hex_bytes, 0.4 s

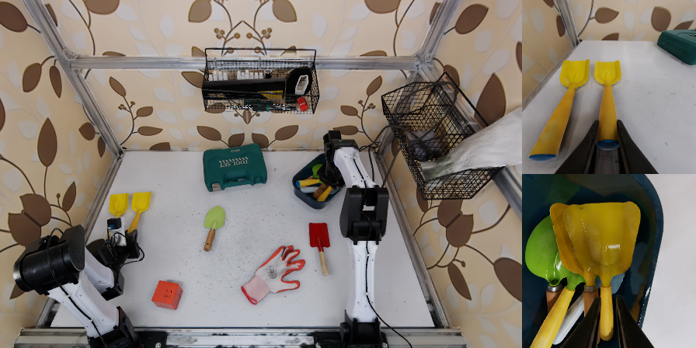R 258 829 643, 14 97 19, 77 1 -64, 20. L -450 860 463, -3 39 92, 100 0 4, 24. Camera 889, -1 76 64, 100 1 0

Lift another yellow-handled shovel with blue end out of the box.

8027F3893800800800C9E800800800800800800FFF
